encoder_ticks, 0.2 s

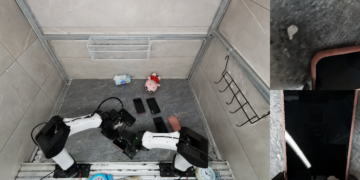R joints 68 89 46 -34 2 10, 116 -36 25, 11 21 -97, 84 -54 -2, 72. L joints -43 97 56 -47 15 -10, 182 82 22, -16 -20 -97, -52 -81 25, 11. Camera -117 -57 888, 64 -1 -77, -1 -100 0
2822,3058,2569,1666,2067,2159,72,1563,3156,2685,1512,2215,1937,11

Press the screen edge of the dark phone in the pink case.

2828,3082,2550,1644,2079,2158,72,1559,3160,2680,1520,2216,1935,11
